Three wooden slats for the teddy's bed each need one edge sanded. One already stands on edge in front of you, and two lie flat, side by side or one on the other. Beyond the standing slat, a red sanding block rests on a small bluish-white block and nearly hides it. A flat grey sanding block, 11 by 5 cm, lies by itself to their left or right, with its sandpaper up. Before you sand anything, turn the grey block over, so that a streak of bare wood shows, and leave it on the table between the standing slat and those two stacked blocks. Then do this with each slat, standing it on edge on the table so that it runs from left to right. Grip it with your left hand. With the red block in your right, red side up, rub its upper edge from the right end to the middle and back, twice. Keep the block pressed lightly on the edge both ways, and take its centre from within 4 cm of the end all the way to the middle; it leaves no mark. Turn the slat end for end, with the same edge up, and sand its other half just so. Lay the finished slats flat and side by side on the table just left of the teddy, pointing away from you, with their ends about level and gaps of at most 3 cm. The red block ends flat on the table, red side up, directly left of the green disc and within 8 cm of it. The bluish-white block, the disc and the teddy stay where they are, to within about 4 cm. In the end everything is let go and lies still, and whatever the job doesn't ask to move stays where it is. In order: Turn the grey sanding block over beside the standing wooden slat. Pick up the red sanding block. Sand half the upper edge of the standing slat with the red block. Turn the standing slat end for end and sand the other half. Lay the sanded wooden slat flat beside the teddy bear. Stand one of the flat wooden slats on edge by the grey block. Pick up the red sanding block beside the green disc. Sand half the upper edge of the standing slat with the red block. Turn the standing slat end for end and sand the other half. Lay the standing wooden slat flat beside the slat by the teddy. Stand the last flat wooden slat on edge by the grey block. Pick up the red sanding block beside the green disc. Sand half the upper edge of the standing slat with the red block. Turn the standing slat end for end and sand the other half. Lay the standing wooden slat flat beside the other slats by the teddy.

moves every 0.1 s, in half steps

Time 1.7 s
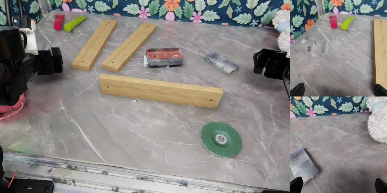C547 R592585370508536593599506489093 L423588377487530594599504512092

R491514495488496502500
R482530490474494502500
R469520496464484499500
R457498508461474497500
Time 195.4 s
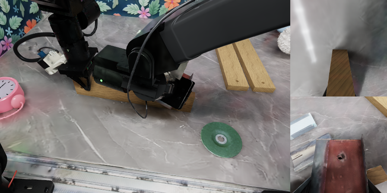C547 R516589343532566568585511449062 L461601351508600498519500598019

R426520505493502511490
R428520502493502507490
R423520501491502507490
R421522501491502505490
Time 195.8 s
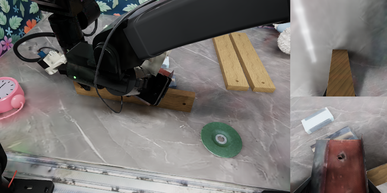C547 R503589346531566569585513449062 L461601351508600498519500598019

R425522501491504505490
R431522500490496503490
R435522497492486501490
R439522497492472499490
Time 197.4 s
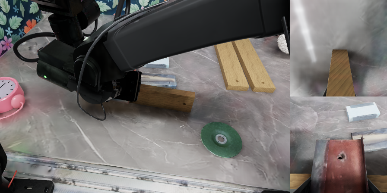C547 R486590346512563576598503483062 L461601351508600498519500598019

R498518502492476499490
R519522503491454479490
R537524503488444469490
R553526505486444462490
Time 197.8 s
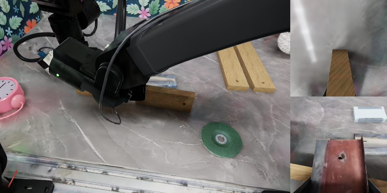C547 R488590345501564577600497501062 L461601351508600498519500598019

R569524502485460468490
R586524494488474469490
R597526486488484475490
R606526481489490479490
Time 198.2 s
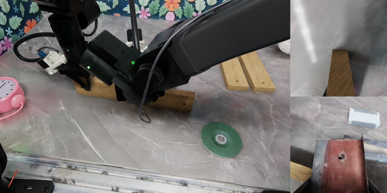C547 R498589345496564576599491513062 L461601351508600498519500598019

R612528480489494481490
R614528480489496481490
R612528478490496483490
R614528476490496483490
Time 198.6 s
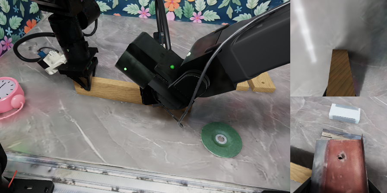C547 R512589343496564576599490513062 L461601351508600498519500598019

R612528476490496483490
R608528477490496485490
R600526476490508485490
R594526477492520487490
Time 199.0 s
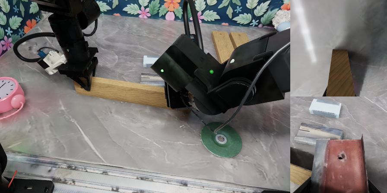C547 R524589341497564576599490512062 L461601351508600498519500598019

R578522479494538487490
R574520481496554488490
R537518489499572504490
R497516496501584522490
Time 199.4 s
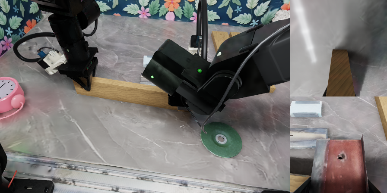C547 R528589340511565575599492492062 L461601351508600498519500598019

R484516498502586530490
R481514497503584536490
R477510493502558530490
R460510492500536530490
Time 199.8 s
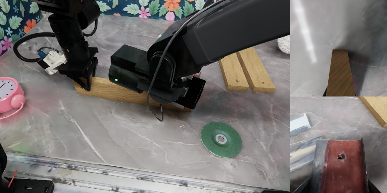C547 R524589343532565569589504455063 L461601351508600498519500598019

R444512492499518522490
R431514496496510517490
R421516499494506513490
R421516501493504509490
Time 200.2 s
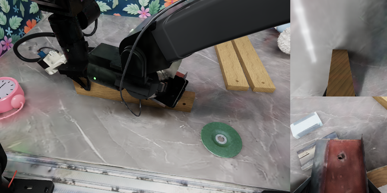C547 R512589345531566569585513449063 L461601351508600498519500598019

R421518501493504507490
R421518499493504505490
R421518499492502501490
R423518499494502501490
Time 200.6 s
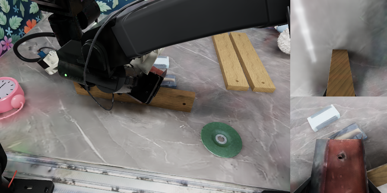C547 R499589347530566569585514449063 L461601351508600498519500598019

R427518498494494499490
R431520498493486497490
R435518497493472497490
R433518499495462495490
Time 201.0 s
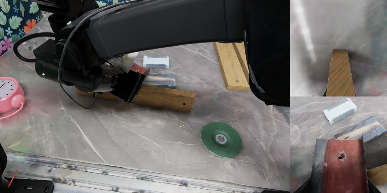C547 R489589348527566570587514453062 L461601351508600498519500598019

R439516501497448496490
R443514500499438496490
R480518501496432486490
R512522502490426473490
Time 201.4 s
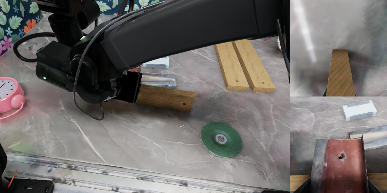C547 R486590346511564576598504483062 L461601351508600498519500598019

R531524502487430467490
R545524506486436460490
R557522506487456467490
R574522497488470469490
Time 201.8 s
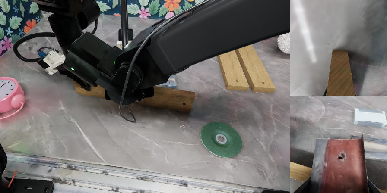C547 R492590346497564576599493509062 L461601351508600498519500598019

R589524489488484475490
R601526484489490479490
R604526481489494481490
R608526480490496483490
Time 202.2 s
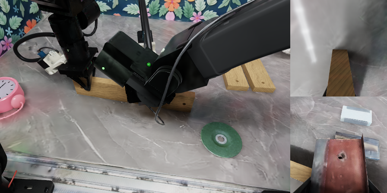C547 R502590344496565576599490513062 L461601351508600498519500598019

R608526480490496483490
R608526480490496483490
R606526479492498485490
R604526479492498485490
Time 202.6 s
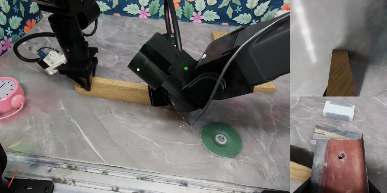C547 R516589342496565576599490514062 L461601351508600498519500598019

R598526480492498485490
R592526481490498483490
R576526483490496483490
R562526483490496485490
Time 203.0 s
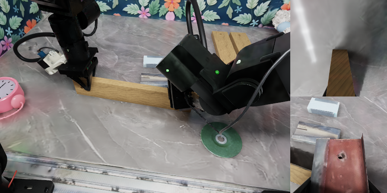C547 R527589341497565576599490513062 L461601351508600498519500598019

R546528483490496485490
R534526485490496485490
R528526486490496485490
R528526486490496485490
R528526486490496487490
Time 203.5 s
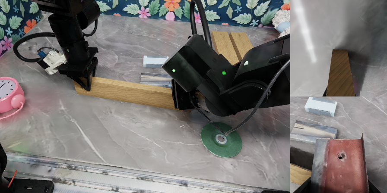C547 R528589340497565576599489513062 L461601351508600498519500598019

R528528486490496487490
R526526486490498487490
R525526488490498485490
R525526488490498485490
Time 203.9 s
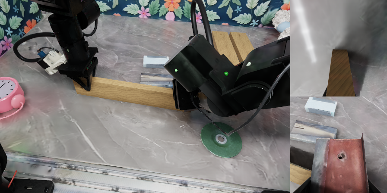C547 R528589340496565576599490514062 L461601351508600498519500598019

R525526488490498485490
R518524485487496492490
R512524482484494498490
R520510483484498500490
R530494484486500500490
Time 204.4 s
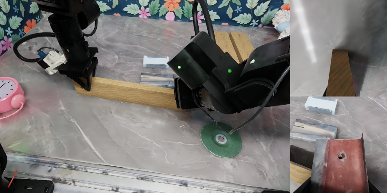C547 R530590340495567574599492515062 L461601351508600498519500598019

R544474484493508493490
R550456485503514490490
R521462463507516493490 L498502500500496498538
R494466442512520496490 L498502500500496498538
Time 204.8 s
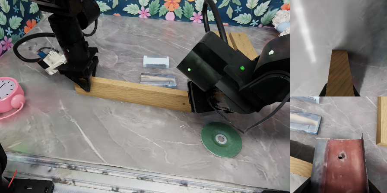C547 R537588334504571570598482512063 L461601351509600499518499598040

R437482414513524518490 L495502497500498500530
R407500400513532536490 L497498492496500501500
R403522417511536549490 L501494490
R412536436508536557490 L505488489
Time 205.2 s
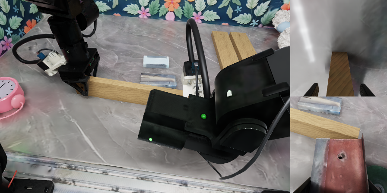C547 R525591319504570572599486508063 L461601351509600499517499599056

R452536475508534543490 L517482492
R476530499510526531490 L529476492500502500500
R483516508511516521490 L543476492
R487510510510508515490 L557478492
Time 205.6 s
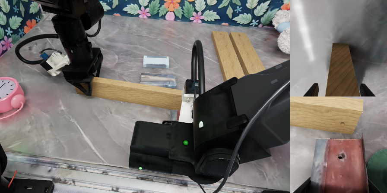C547 R524600315507570571600494495063 L464601350509600499516499599056

R485500510510506513490 L559482490
R481494511510504513490 L555486488
R479490511510504515490 L540494486
R479488509510504515490 L529498490
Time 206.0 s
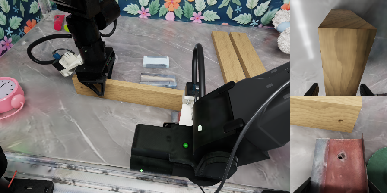C547 R524601315508570571600494495063 L472599349510599500517498599056

R479488509510504513490 L517496493
R481488509510504513490 L510494499
R483488508508502511490 L508492501
R485490506505502509490 L508492501
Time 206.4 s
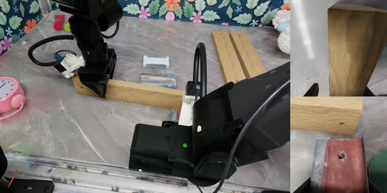C547 R523600316507569572600498493063 L473600348510599500515499599056

R488492504505500505490 L508492501
R492494501 L508494499
R494496501 L506494497
R494496499 L501498494
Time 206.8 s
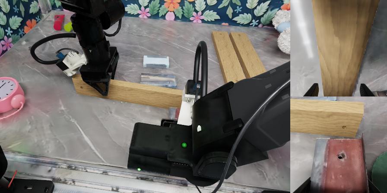C547 R522600317505567574600500492063 L475599349510599500516498599056

R496498499 L497500494
L497500496
L498500498
hold
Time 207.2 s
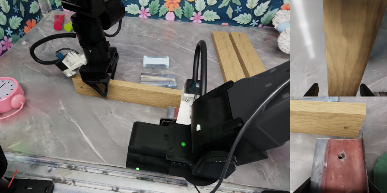C547 R521599317505567574600501493063 L474599348510600499516500599056

hold
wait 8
R500512500498500502490
R496522501
R498530500
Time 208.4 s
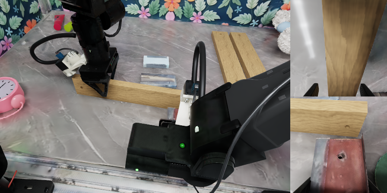C547 R521600317505567574600501493063 L474599348509600499517500599056

R500534500
R504530499
R502524500498500502490
R502516500498500502515 L500500500500500500460
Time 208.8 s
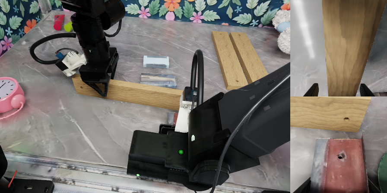C547 R522604316505567574600500493063 L474599348509600499517500599046

R500512500500500502515 L500500500500500500460
R502508500500500502514 L500500500500500500463
R502508500 L500500500500500500481
R504508499 L500500500500498500482
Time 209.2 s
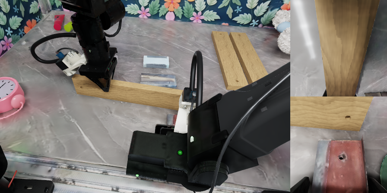C547 R521605316505567574600501493076 L474599348509600499518500598019

R504508499 L500500500500498500482
R504506499
R512494496499500494500 L497494494496498501490
R520482495498500488500 L494488487494498503490
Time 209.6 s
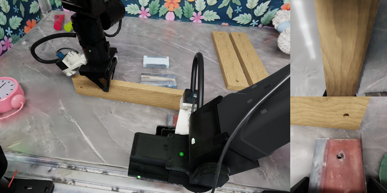C547 R522605316505567574600500493076 L474599348509600499518500598019

R519456491496500488500 L494470489494498503490
R513428490497500492500 L497450492
R492400489495500507500 L509432507503504493490
R480390487490500518500 L523422521510508486490
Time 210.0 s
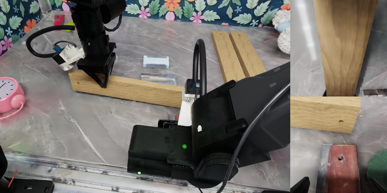C547 R522596315506567574600498494076 L473594349506600498517501599019

R490390497480494527518 L544426538519524475490
R503392508468486533518 L560430554527538466490
R523382535465474541510 L576444566532558457490
R528372557466464547500 L590454576538572452490
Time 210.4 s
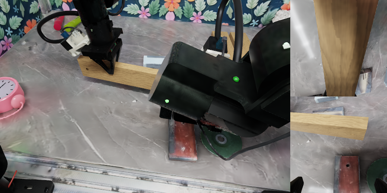C547 R524576320489574567598519495092 L479588356515599505532490594019

R520388566474456546500 L599460583541582448490
R501410566482452543500 L601464585543586447490
R472444557486448540500 L604458578547588445490
R455460551488448542500 L611446569548590443490
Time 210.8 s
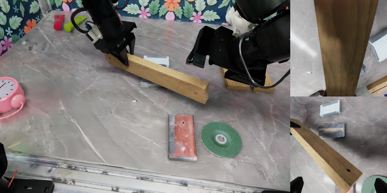C547 R533567334471577556593536500092 L490588366535593509560471575019

R446468548488452546500 L615434558550590442490
R445470552491456548500 L616426550550590440490
R445468556493460549500 L607426545549584445490
R448460560495462551500 L601428540547578449490
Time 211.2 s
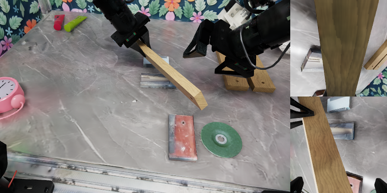C547 R531570343454578543587549505092 L503585374554584507575448542019

R453456565499464549500 L581436531540562456490
R458454573503468548500 L568440523535550463490
R457460569508474541500 L548444511524536468490
R454466563511478537500 L537448507518526471490
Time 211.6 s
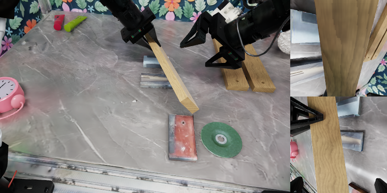C547 R530572353441573535579561506092 L509584378561579505576439522019

R443476540512480531500 L531450504512518474490
R437484523514484526500 L529452502509514477490
R434492507511486523500 L529454502509512477490
R432504493507488519500 L527454504509512477490
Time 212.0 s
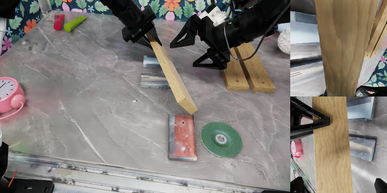C547 R523576356434568532574566511092 L510583378564577504575437517019

R446508492502492516500 L527456502507510479490
R459502494502494514500 L520462501506508483490
R474486504504496514500 L516472500504506487490
R481478507506498513500 L508482499503504492490
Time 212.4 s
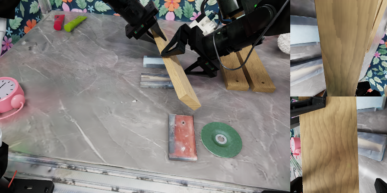C547 R519580354433568530573568511092 L513579378569572503571431513019

R485476506506498511500 L504488497
R487478506506496511500 L502490498
R486478504505496509500 L500494498
R486478504505496509500 L498494498
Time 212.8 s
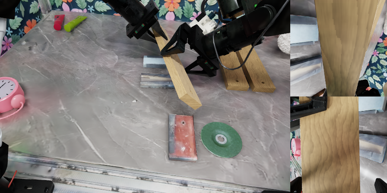C547 R519579355432567531572568511092 L514578378570571503570430512019

R486480502505496509500 L498494500
R488482500503496508500 L498494500
R492486497503496506500 L498496498
R495490497 L498494498
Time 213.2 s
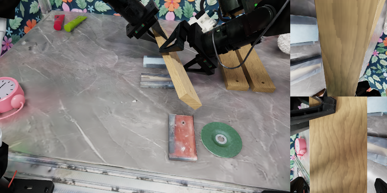C547 R517578355430564531570570513092 L514578378570571503570430512019

R498492498 L498494498
R500494500 L498496498
R500494500
R500496500 L498504500
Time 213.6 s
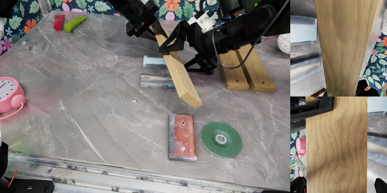C547 R517578355429564530570571514092 L514577378571571504570429511019

R500496500 L498506500
R500496500 L498506500
R502496502 L498506498
R502496502 L498506498
L498506498
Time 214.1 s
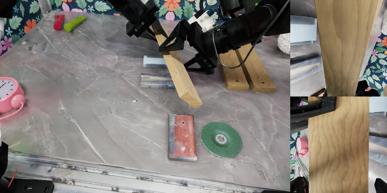C547 R517577355429564530569571514092 L514577378571571504570429511019

L498506498
L498506498
L498506498
L498506500
L498504500
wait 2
R502500502500500500460
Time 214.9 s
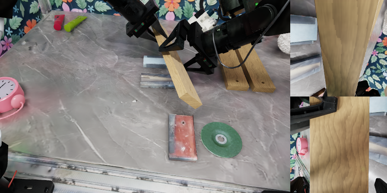C547 R517577355429564530569571514092 L514577378571571503570430512019

R500500502500500500460
R500500500500500500460
R498498500500500502460
R500498500500500500460
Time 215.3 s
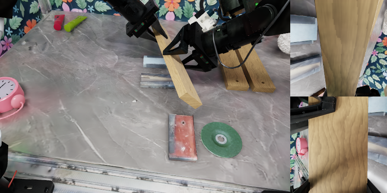C547 R517577355429564530570570514062 L514577378571571503570430512019

R500498500500500500460
L500504500498498500526
L500504500498498500526
L500504500498500502522
